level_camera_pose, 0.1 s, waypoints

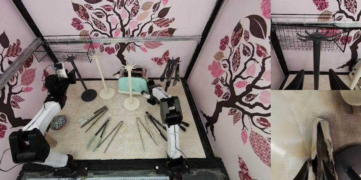R 140 866 582, 12 96 24, 58 -26 77, 24. L -430 529 602, -1 1 100, 100 0 1, 45. Camera 883, -1 77 64, 100 2 0
R535717396512596524558474577024 L392632401499501600600500501045

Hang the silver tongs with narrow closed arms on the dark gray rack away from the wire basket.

R536718395512597523559474576000
